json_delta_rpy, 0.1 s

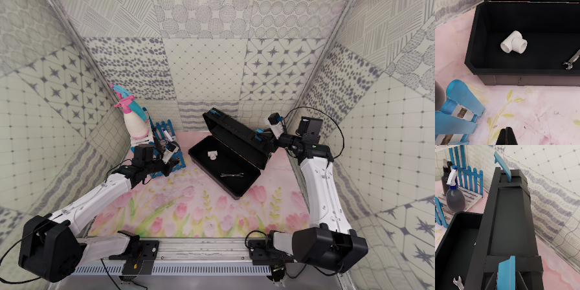R 381 -249 357, 66 67 -34, 74 -66 14, 12. L 351 145 181, 58 -55 -60, -69 -72 0, 0. Camera -47 -60 802, 64 -1 -77, 0 -100 0

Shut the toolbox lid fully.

{"right": {"position": {"x": -3.4, "y": 3.4, "z": -1.0}, "rotation": {"roll": -0.7, "pitch": -0.6, "yaw": 0.0}, "grip": 0.00}}
